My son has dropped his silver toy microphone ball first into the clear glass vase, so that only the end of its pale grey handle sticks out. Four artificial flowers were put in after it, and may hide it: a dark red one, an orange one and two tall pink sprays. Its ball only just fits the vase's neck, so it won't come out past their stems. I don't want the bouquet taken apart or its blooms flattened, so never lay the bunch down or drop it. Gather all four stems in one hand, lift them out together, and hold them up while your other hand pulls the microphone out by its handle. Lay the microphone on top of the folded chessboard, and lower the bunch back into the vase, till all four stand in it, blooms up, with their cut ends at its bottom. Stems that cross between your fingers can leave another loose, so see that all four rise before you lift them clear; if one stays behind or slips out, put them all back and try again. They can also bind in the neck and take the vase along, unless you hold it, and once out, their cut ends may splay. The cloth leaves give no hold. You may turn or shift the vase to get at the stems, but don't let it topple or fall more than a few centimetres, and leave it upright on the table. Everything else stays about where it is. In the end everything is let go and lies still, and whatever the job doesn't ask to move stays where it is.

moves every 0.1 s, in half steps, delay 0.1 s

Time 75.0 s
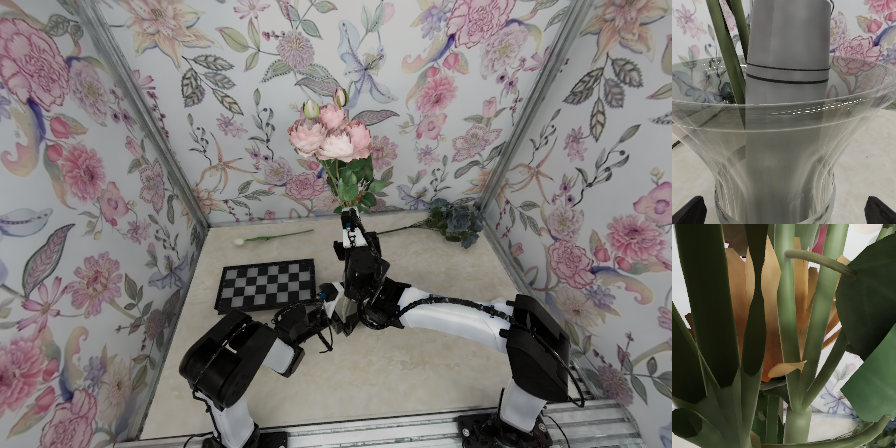C547 R513627368505491600598481494004 L514675343584499554554502416090

L510508517496494500500
L513506518497496499500
L511508519497496499500
L506508515496496500466
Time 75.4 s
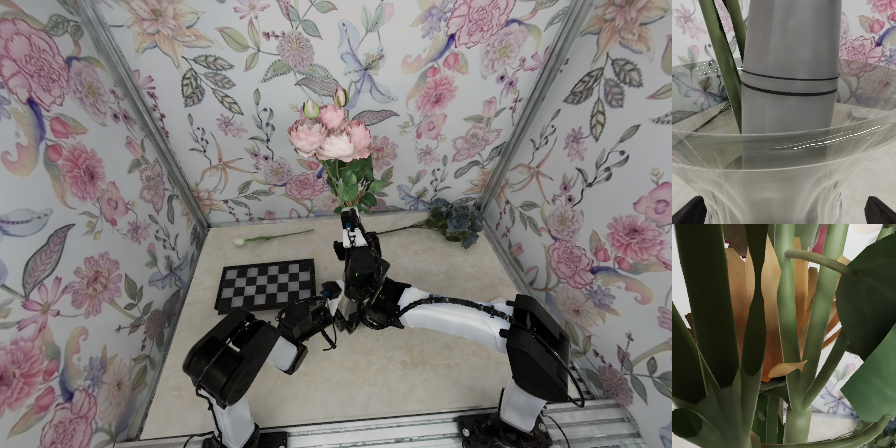C547 R513627368505491600598481494004 L516675344584499554554502416090

L502508511496496500466
L501506506497496499482
L502506503497498499487
L502506503497498499487
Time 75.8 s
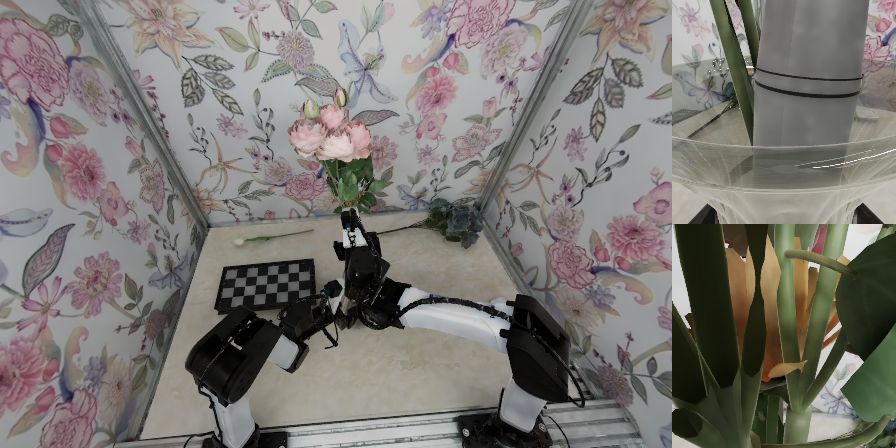C547 R513627368505491600598481494004 L516675346583499555555501417070

L504506502497498499487
L504506502
L504506502
L501506502
L501506502
L500506500
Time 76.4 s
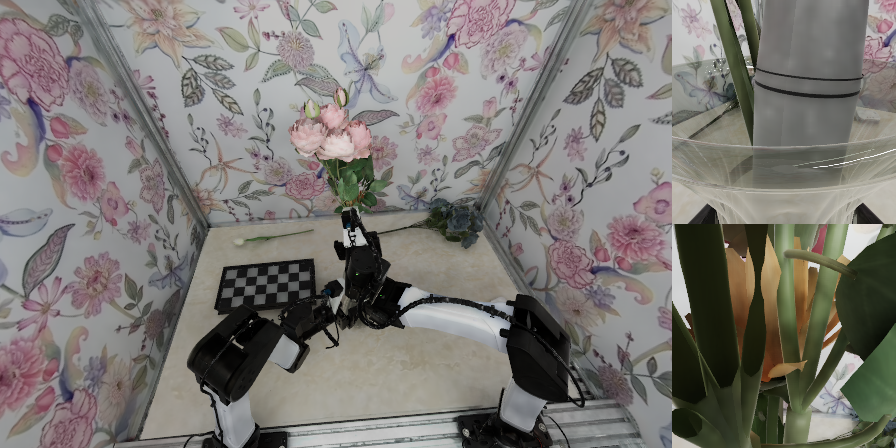C547 R514627368505491599598481494004 L516675346583499556556501417070

L500506500
L500506500
L500506500
L500506500
L500506500
R498478501 L500506500
R497454502501500502498 L500506500
R497426502 L500506500
R496400500503500505498 L500504500
R498378497508500509498 L497504499
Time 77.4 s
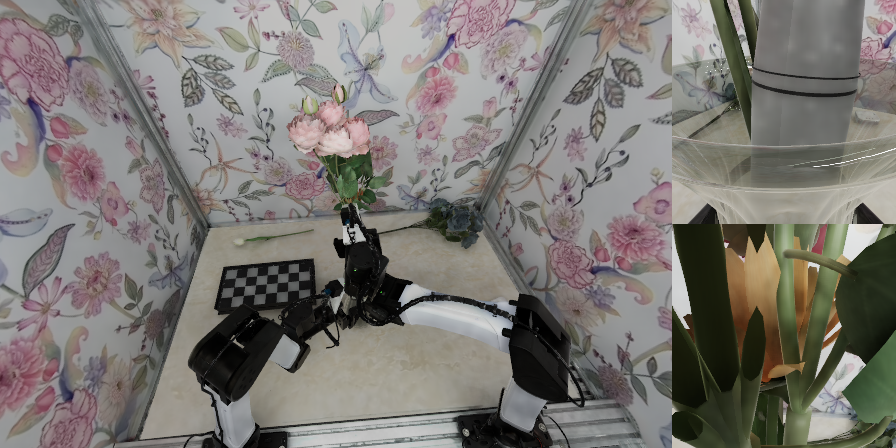C547 R513625369505493600598480494004 L516675346583499556556500417070

R505368492510500513498 L497506499
R506384490511500514498 L497506499
R512372486515500517497 L496506498
R519352482518500522497 L496508498
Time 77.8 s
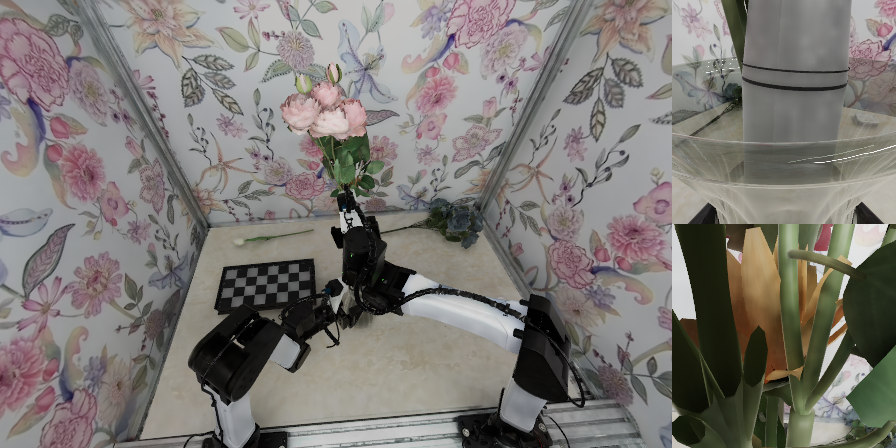C547 R512618370505495600597478494004 L517675346583498556556499417070

R519358482519500524497 L496508500
R523362480520500526497 L496510500
R530344476522502529497 L495516499496500505490
R530348476523502531497 L495518499494498506490
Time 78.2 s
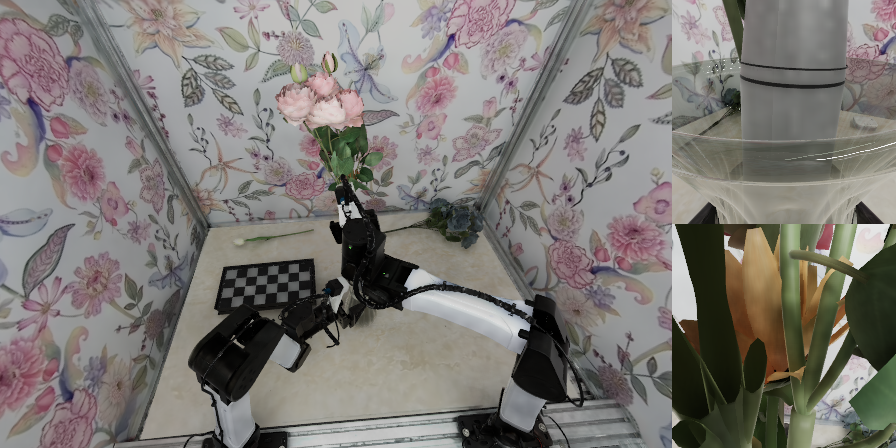C547 R512614370504496600597476495004 L517673346583496555555500417070

R531354477524502530497 L494520501494498506490
R537336471527502533497 L494524501492498507490
R537342471527502533497 L494528501492498507490
R537344471527502533497 L493528500491498508490
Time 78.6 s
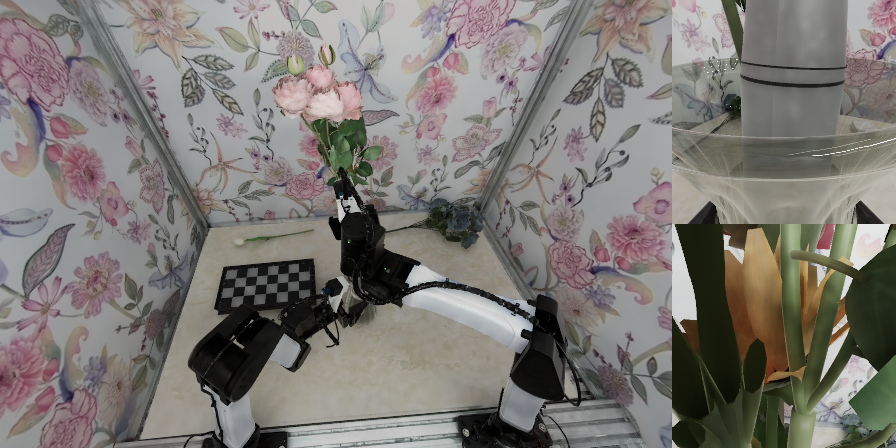C547 R511610370504497600597475495004 L517671346583493555555502416070

R538356470527502533497 L493534500489498509490
R537360471525500534497 L493538500487498510490
R537362471525500534497 L493538500487498510490
R537362471525502534497 L493538500487498510490
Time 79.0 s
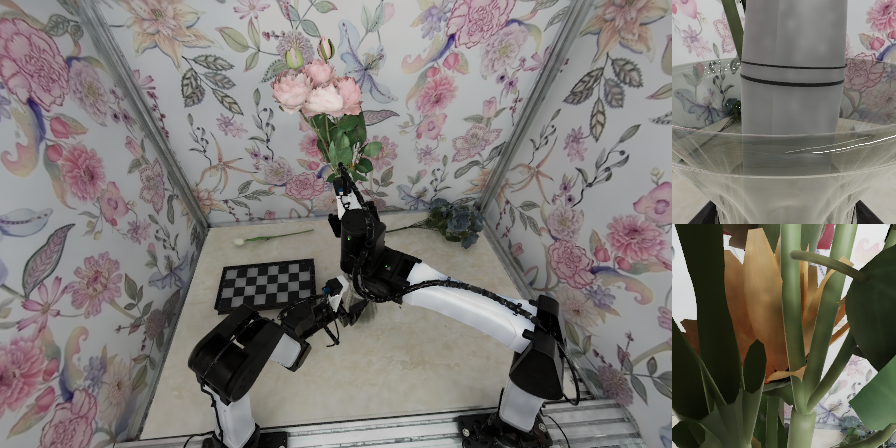C547 R511609370504497600597475495004 L517670346583492555555502416070

R540348469528502535497 L493540500487498510490
R539358472526502536497 L492546498486498511490
R544350472524502537497 L492556498482498513490
R547344473523500535497 L494566497477498516490
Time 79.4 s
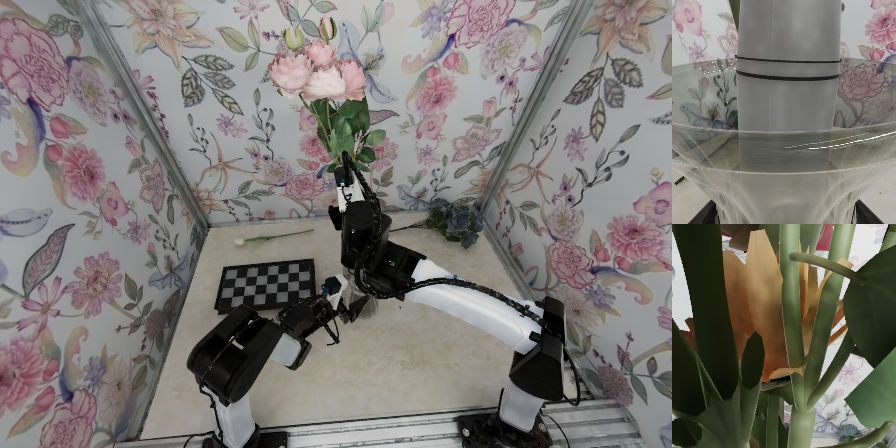C547 R512600369505493600597478494005 L517666347583488555556505417070

R547340473520498534497 L494568494477500516490
R533388478514498524497 L495556496482500513490
R508472502497498495497 L497502499499500503521
R464550537480500463498 L497504499499500503521
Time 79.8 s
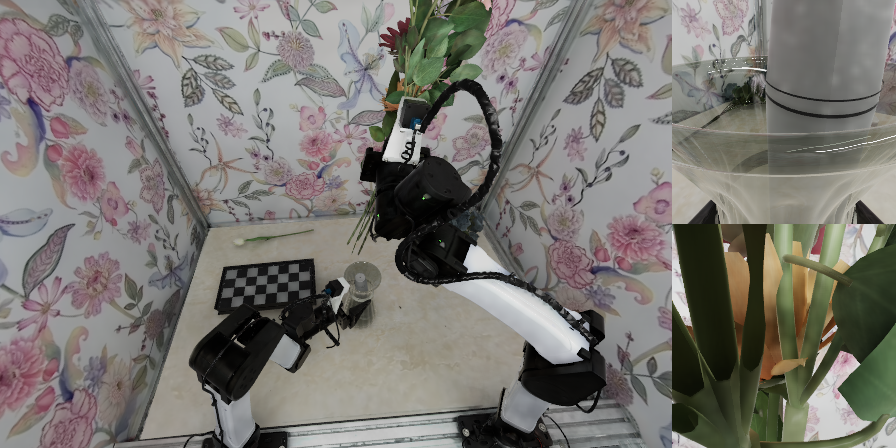C547 R529560359512473596598519493004 L517675346583499556556500417072

R419606564469500444498 L497500499501500502515
R397632573465498437498 L500474500511500496500
R390644577464498435498 L501470502513500495500
R388644578464498435498 L501472502511500496500
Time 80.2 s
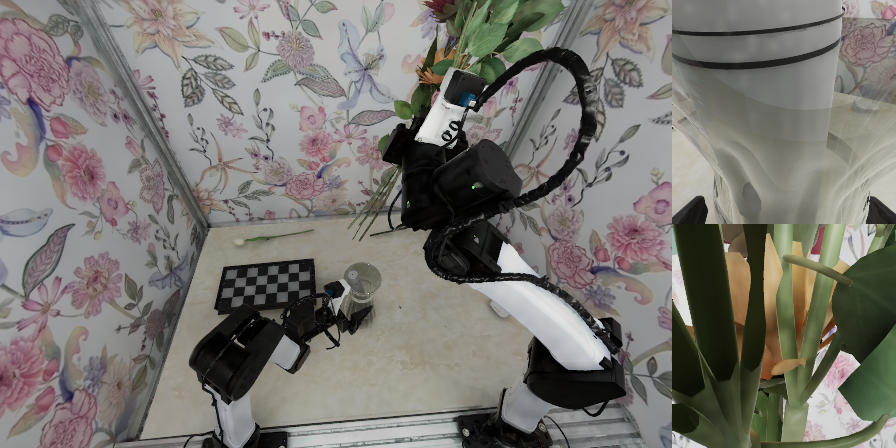C547 R535552355514471595596526494004 L516679346583505556556497417089

R393638575466500439498 L501472502511500496500
R397634573467500440498 L501474502511500496500
R406626565470498446498 L501474502509500495500
R440582547475498454498 L501478502507500496500
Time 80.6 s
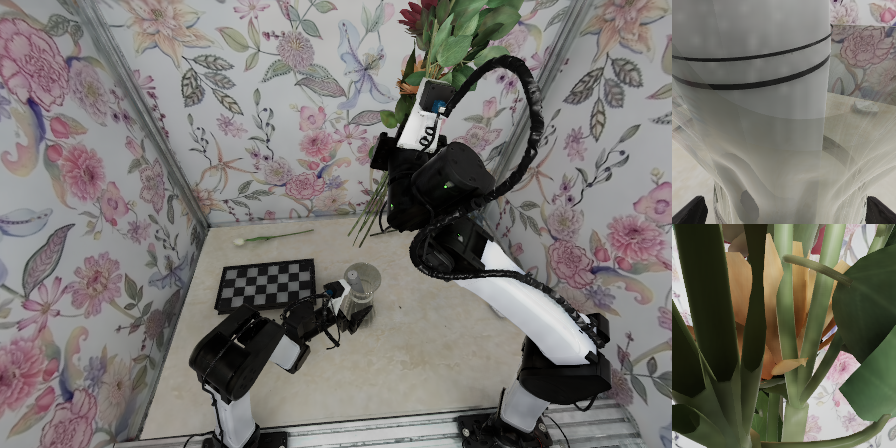C547 R529559360511475596598517493004 L516678346583503556556498417089

R498548532482498466498 L501484502
R556512516490500483498 L501488502
R596492506496502493498 L501492502
R588484495 L501496502
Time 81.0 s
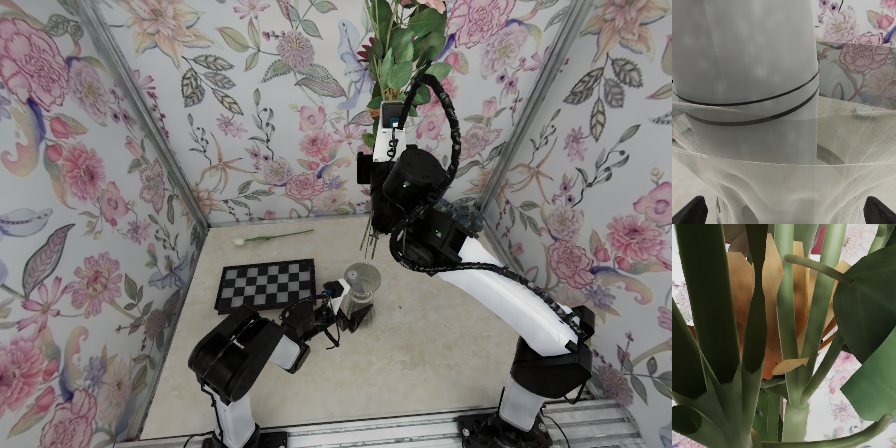C547 R526569367506481598600498493004 L516676346583501556556499417089

R586480489 L486496492
R582488493 L473496481
R587502502 L460500472
R568504502 L466508474
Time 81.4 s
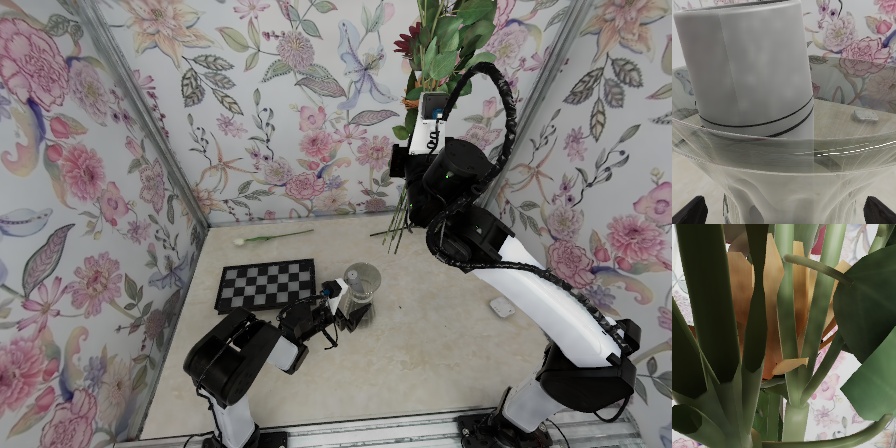C547 R541566368508480598600499492004 L514674345583499556556500417089

R566502498 L456508465
R571504498496496500498 L444504456495502503500
R572508500495496499498 L439502452495502503500
R562504496 L453478460489502513490
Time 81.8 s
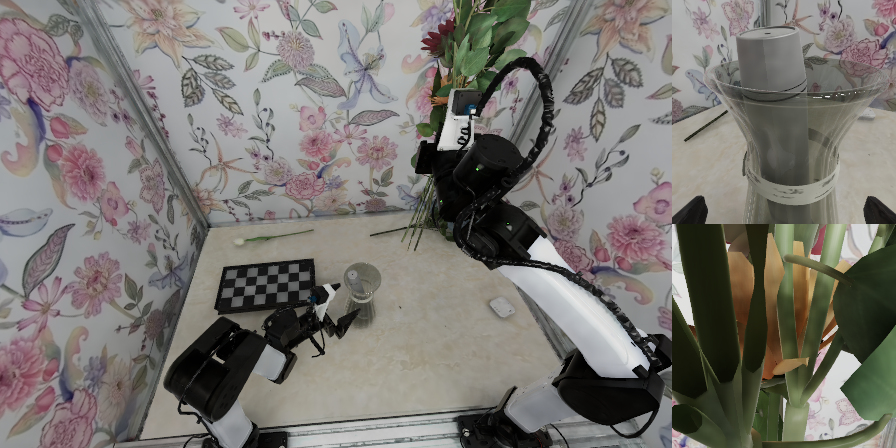C547 R552567370508480598600498492004 L506672340582498557557501418089

R541500490 L468468465478504522490
R525504492496496500498 L477470469472502528494
R517508493494498501498 L484486481460502535489
R510510494494500501498 L490516492445498541489
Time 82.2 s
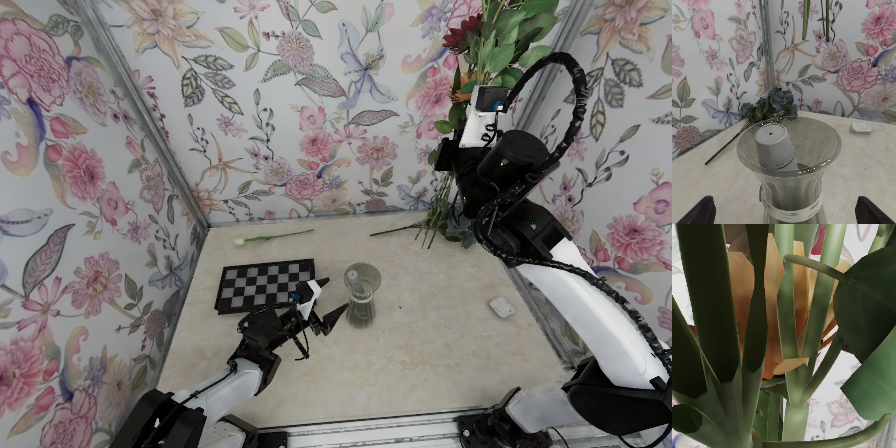C547 R559566371507480598600499493004 L501654335582496557557509419077

R508508490 L491528493441498542495
R510506489 L488530488446496539490
R513506490 L488536488451496536491
R513506490 L488538488457496533495
